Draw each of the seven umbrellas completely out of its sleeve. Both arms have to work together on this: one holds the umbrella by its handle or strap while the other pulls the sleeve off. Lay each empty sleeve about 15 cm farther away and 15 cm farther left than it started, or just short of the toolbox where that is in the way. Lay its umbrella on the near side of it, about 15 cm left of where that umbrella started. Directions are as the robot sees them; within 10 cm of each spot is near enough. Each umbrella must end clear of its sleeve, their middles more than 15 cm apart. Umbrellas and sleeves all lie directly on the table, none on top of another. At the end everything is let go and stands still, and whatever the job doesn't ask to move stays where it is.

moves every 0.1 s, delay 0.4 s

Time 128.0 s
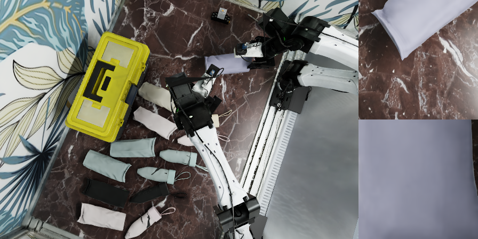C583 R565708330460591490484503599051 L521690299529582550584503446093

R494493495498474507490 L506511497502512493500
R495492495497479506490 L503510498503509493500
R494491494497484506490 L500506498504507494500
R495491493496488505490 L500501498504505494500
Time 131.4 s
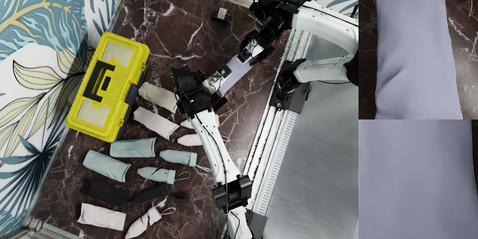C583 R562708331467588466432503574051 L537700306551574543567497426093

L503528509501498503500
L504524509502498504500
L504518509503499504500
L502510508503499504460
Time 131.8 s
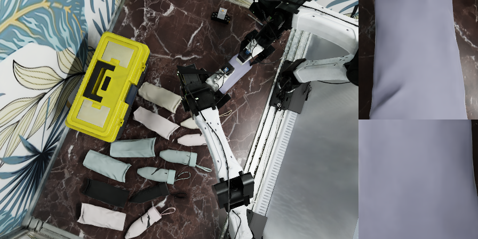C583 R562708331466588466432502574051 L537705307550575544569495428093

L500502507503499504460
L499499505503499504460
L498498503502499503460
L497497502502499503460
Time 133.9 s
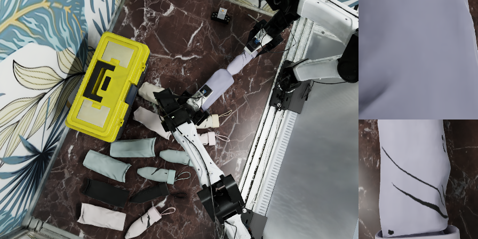C583 R570707341465588469433500574051 L522717293550575543570494429076

R508501497497499498490 L490482494504500505490
R507501495497499498490 L493481496504501504490
R506500494497499498490 L495481497504501504490
R506500493497499497490 L497481499504501504490
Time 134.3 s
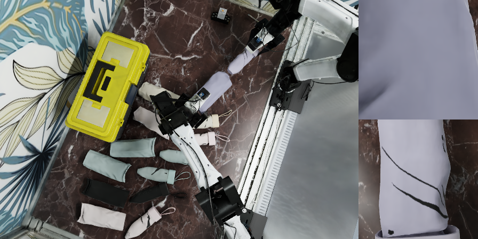C583 R571707342464588469433499575051 L520717290550575543570493429076

R506500493497500497490 L497481500504500504490
R506501493497500497490 L497481500504500504490
R505501494497500498490 L497481500504500504490
R504501496 L497483500503500504490
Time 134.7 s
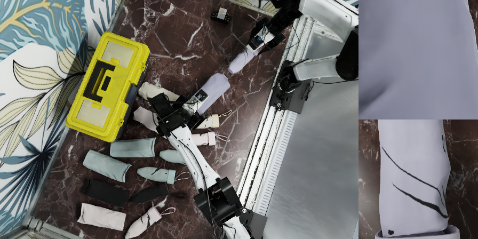C583 R571707343464588469433499574051 L519717289550575543570494429076

R502501497 L498490500502500503490
R501501498 L498499499
L498505499
L499506499
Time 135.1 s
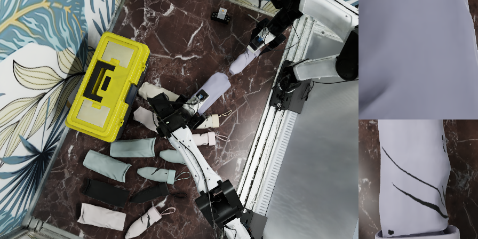C583 R572707342466588468433501574051 L518713289549575545570498428076

L499505499
L500505499
L500504500
L500503500
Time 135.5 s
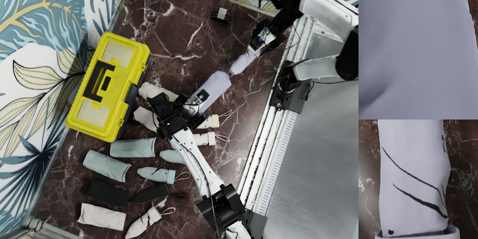C583 R573707341466588467433502574051 L518711289547575546570500428076

L500502501
L500502501
L500502501
R489504490500504500490 L490497493500497499490
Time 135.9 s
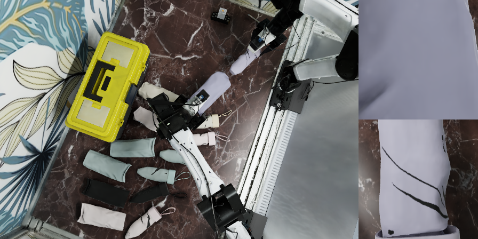C583 R573707341466588467433502574051 L518712289547575546570499429076

R477508481500509500490 L480491486500494499490
R477507483501510501490 L480490485500494499490
R472504484502516502490 L476480484501491500490
R467503486502521504490 L476469485502489501490
R467503485502519504490 L480467487502490501490
R466501483501522504490 L476466491502486501490
R464500483502526505490 L475470492500483500490
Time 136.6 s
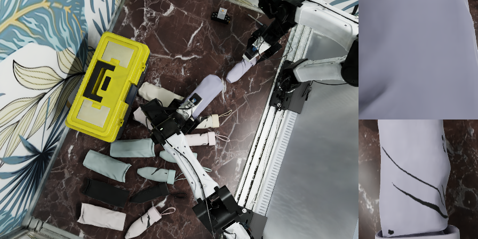C583 R569710334468589467436505577051 L511713284545576547575497434076

R469499488502522505490 L482477495500485499490
R470498487503525506490 L484480501500484500490
R468497486503528506490 L486482507501482500490
R470496488504523507490 L489484509502485501490
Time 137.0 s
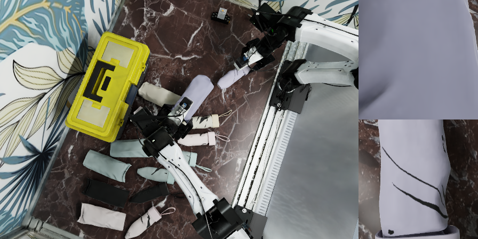C583 R562713323466590471446507584051 L503705281538576553582499443076

R472496486503526508490 L491485513502483501490
R472497485504529509490 L493486518503480502490
R473495487504524511490 L495486517503484502490
R476496486502526512490 L499486520504483503490
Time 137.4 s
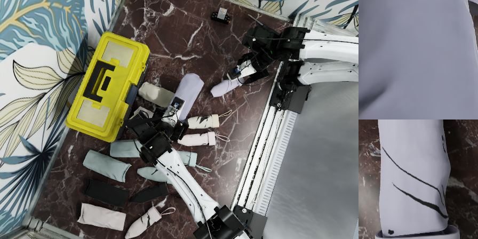C583 R560715314466591476456507590051 L499704280532576556589496455076

R477498485502529514490 L500485524505482503490
R477497484502524515490 L501486521504484503490
R479500481500524515490 L501485523505482503490
R482505481499526514490 L501484523505480504490
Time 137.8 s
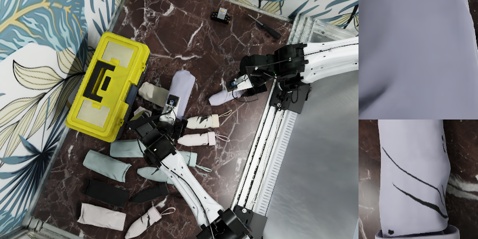C583 R560719306467593486473505596051 L497704282521577560596495472076

R484505482500523513490 L501485520505482504490
R483504490499519513490 L503483522506480504490
R483503497497514511490 L502483523506477504490
R484501500497510510520 L504484521506474504490
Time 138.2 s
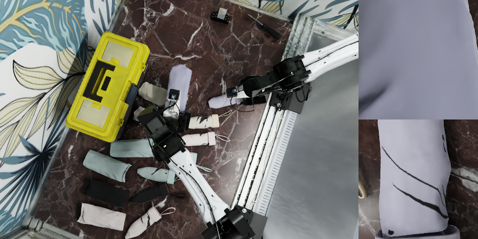C583 R561723298463593494486500599051 L499706286512578561599495487076

R485497502499508509520 L505483521506472504490
R485496502499506509519 L503482519507471504490
R484493500499505510500 L500481517507469505490
R483480500499505510500 L499481515507468505490
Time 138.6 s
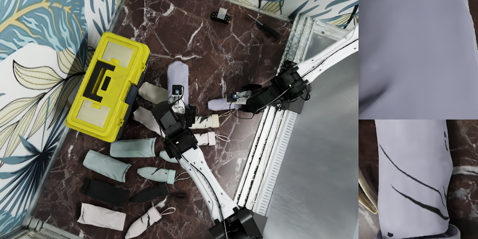C583 R561726294460592498496501600052 L502707290499580560600497505076

R483468499499504510500 L500482513507468504490
R485454502499504509500 L500483512507469504490
R487446505499504507500 L499486511507470504490
R491456508500504505500 L497487510507475504490
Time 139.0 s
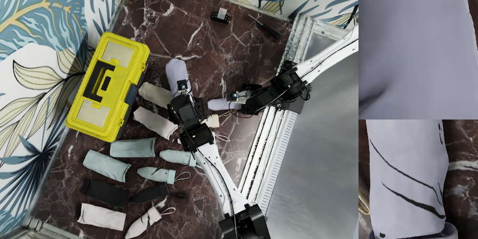C583 R561727295460592500499500600070 L506709294483580557596499529076

R497466521501506502523 L498490512506477504490
R502472531502507500523 L499494514506477503490
R502470535501507501513 L501498515505478503490
R502471535500506502500 L505505515503478503490
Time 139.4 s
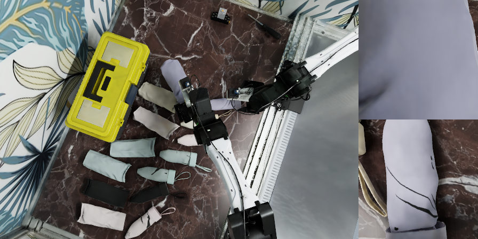C583 R558713295455589498501503600070 L509708295468579552586501551076

R503476536500505502500 L506510514502479503490
R504480538501505501500 L506511515502478503490
R501483526 L503508510502482503490
R498482525501499504500 L504513513502481503490
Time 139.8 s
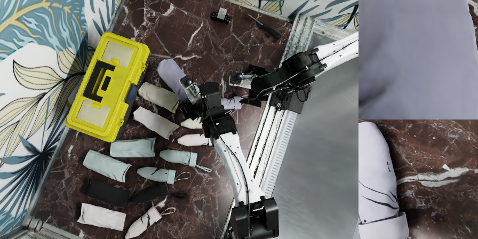C583 R560707306457590505514501599093 L510708298458578547576501565076

R496480529501500506500 L507520516502480503490
R495479533501502507500 L509524520502480503490
R492477536502501508500 L507529515501480503490
R490476536503499508500 L501528509500480503490
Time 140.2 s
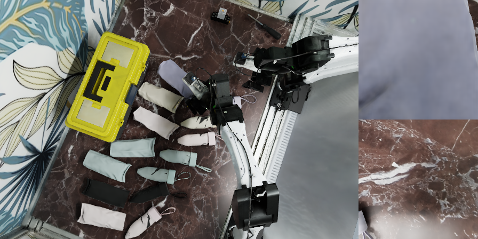C583 R563704318460591509523501597093 L513713302451578540565502576076

R489480527503497508500 L495517504501483503490
R487481527504496508500 L495510501502488504490
R485480530504496509500 L496506498501492504490
R482477538505499510500 L496502500502495505519
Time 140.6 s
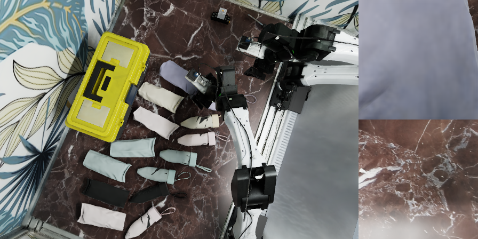C583 R565701330460591513535502594093 L517723308446578531552502585076

R479476540506499511500 L497502501501496504519
R476476536507497511500 L498503501501497504517
R477476535508497511500 L498503501501497504500
R477476534509498511500 L498491501500497504500
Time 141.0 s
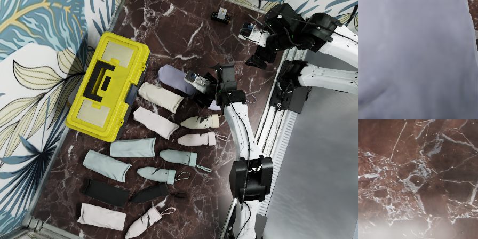C583 R566699339461591513539503592093 L516725308444578528546501589077

R478476533509499511500 L498479501500497504500
R479478528508499510500 L499469501500498504500
R481479523508499509500 L500466500501499504500
R483481519507498508500 L501468498500499503500
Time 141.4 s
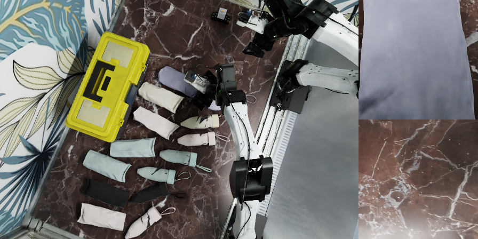C583 R563697347459590513540505592093 L515725308443578527545501589093

R485482517507499508500 L502468498501499503500
R486482517507499507500 L502464501503499503500
R487483516507499507500 L502464501504499503500
R487483516507499507500 L502464501504499503500
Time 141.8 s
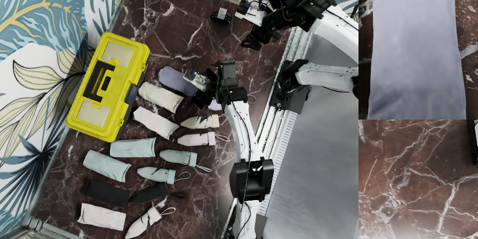C583 R560695351456589515540505591093 L515721307442578525544504590093

R487483515507499507500 L502462502505499503500
R487483515507499507500 L502460503505499504500
R487483515507499507500 L502460502506500504500
R487483515507499507500 L502461502506500503500
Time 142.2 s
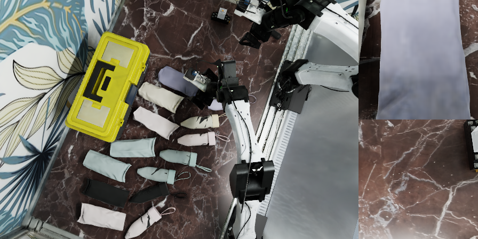C583 R560695353456588515541505591093 L515719307442578523544506590093

R488484514507499507500 L502465502505499503500
R488484514507499506500 L501471501504499503500
R488484513506499506500 L501475502504499503500
R488484513506499506500 L501477502504499503500
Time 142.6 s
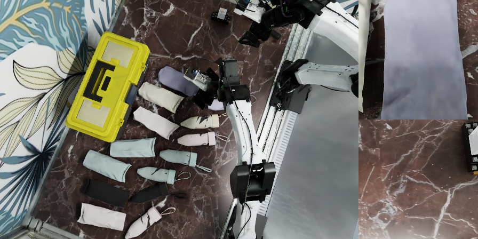C583 R559694353456588515541505591093 L515715307442578524544505590093

R490487511506499506500 L501477502504499503500
R494492507504499504500 L501478503504500503500
R497496503502500502500 L501480503504500502500
R499498501 L500487502503500501500
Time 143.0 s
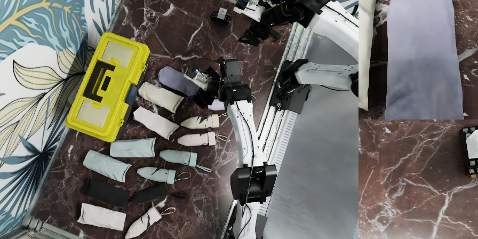C583 R558692355454587517541504591093 L515713307442578524544505590093

L499495501
L499503500
L500505500
L500505500
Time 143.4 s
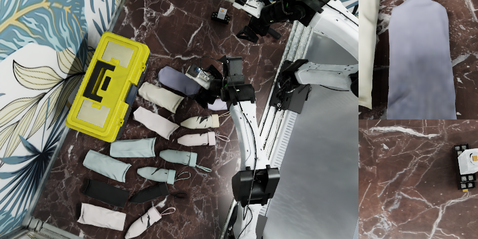C583 R556691357451585520540502592093 L516707308440575527544503590093

L500505500
L500505500
L500505500
L500505500
L500505500
L500505500
L500505500
L496502490
L492499481499499498500
L488494469499499498500
L484481464501498497500
L484475471504498497500
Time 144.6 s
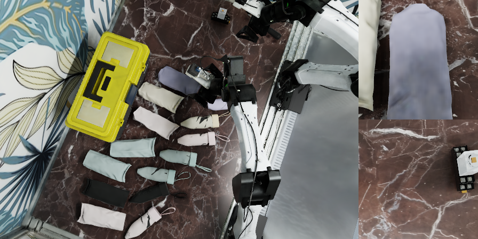C583 R556690357450584520540502592093 L516707308440575527544503590093

L484475472505499497500
L486482469503500497500
L487489463501501497500
L485488461501501497500
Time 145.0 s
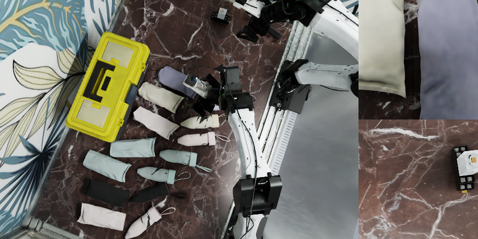C583 R556690357450584520540502592093 L512707296440577522541506591093

L484486462502501497500
L485485462502501497500
L490488473502502498500
L491491472502502498500
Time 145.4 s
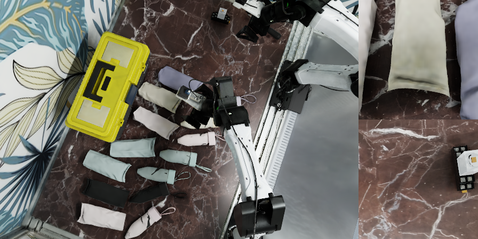C583 R556690357450585520540502592093 L508703284442578521540505592093

L491493469502502498500
L488494461501502497500
L489491471
L490490472502502498500
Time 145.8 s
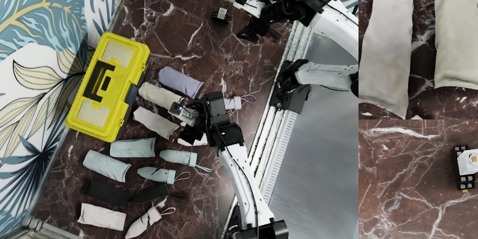C583 R556690357451585520540502592093 L503699273442579521539504592093

L491493470502503498500
L490496461500502498500
L491495470
L492493472502503499500
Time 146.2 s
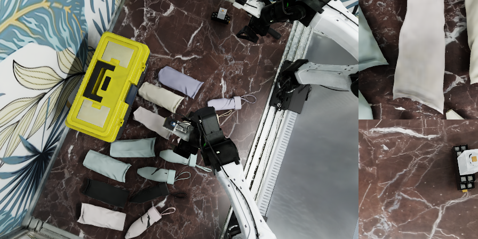C583 R556690357451585520540502592093 L499697262443580520538503592093

L493495469501503498500
L491497460500503497500
L492495470501503498500
L494496470501503498500
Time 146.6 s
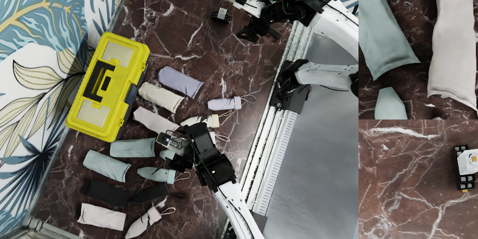C583 R556690357451585520540502592093 L496695252444580519537504593093

L495499468500504498500
L493500460500503497500
L495499470500503498500
L496498471500504498500
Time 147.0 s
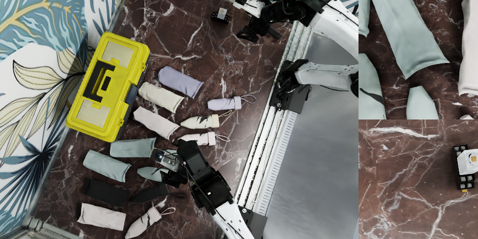C583 R556690357451585520540502592093 L492692240444581520536502593093

L496500469500505498500
L494501460499504497500
L497500469500504498500
L499499472500505498500
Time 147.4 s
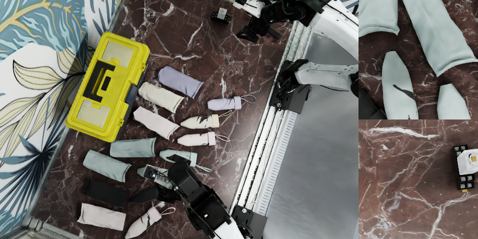C583 R556690357451585520540502592093 L488691229444581519535502594093

L499501470500505497500
L496502462500504497500
L499502472500505498500
L500501474501506498500
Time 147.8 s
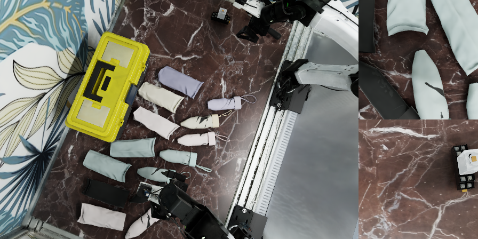C583 R556690357451585520540502592093 L485689217444581518534502594093

L500501472501506498500
L497500465501504498500
L498500466501505498500
L500501474502506498500
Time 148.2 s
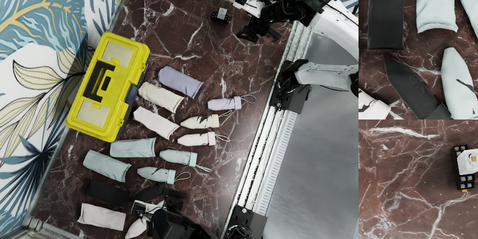C583 R556690357451585520540502592093 L482688205445582517533502594093

L501500481502507499500
L501498487502507500500
L502497495503506501500
L501496496503506501500
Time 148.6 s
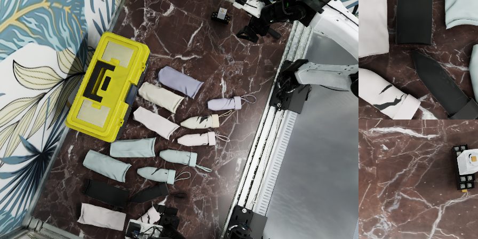C583 R556690357451585520540502592093 L479688190446583514529503596093

L500495497503505501500
L500495496503504501500
L499494497503504502500
L498494497503503502500
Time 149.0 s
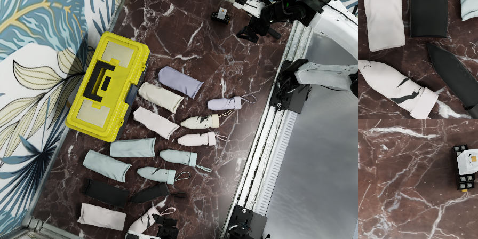C583 R556690357451585520540502592093 L479688185447583515531503595093

L497493496503503502500
L498493497503503502500
L498493501503503502500
L498494504503504502500
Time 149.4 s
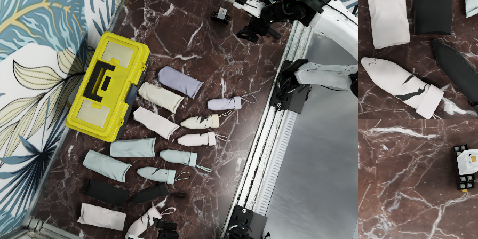C583 R556690357451585520540502592093 L479688182447584515531502595093

L498494505503504502500
L498494505503503502500
L498494504503503502500
L498495504503502502500
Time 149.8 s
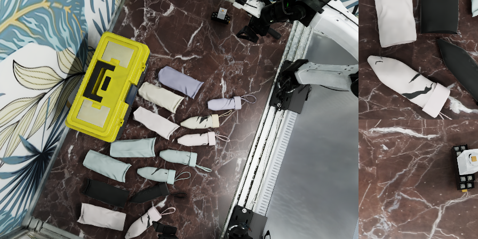C583 R556690357451585520540502592093 L479688180447584515531502595093

L499496503
L499497502
L499497501
L498498500
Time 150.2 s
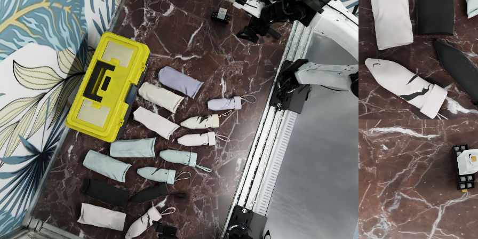C583 R556690357451585520540502592093 L479687181447583518533501594093

L498498499
L498498499
L499498499
hold
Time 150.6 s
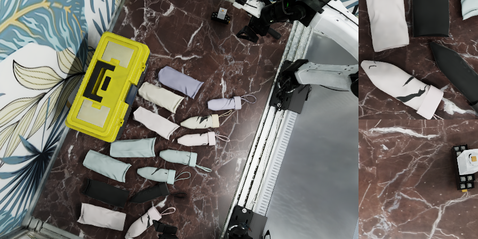C583 R556690357451585520540502592093 L479687182447583520534500594093

hold
hold
hold
hold
hold
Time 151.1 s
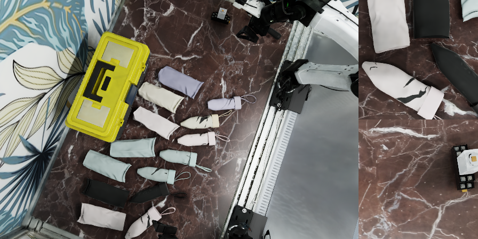C583 R556690357451585520540502592093 L479687182446582519534500594093

hold
hold
hold
hold
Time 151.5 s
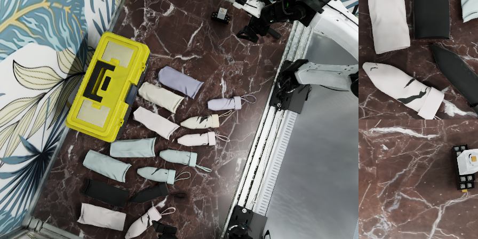C583 R556690357451585520540502592093 L479686182446582519534500594093

hold
hold
hold
hold
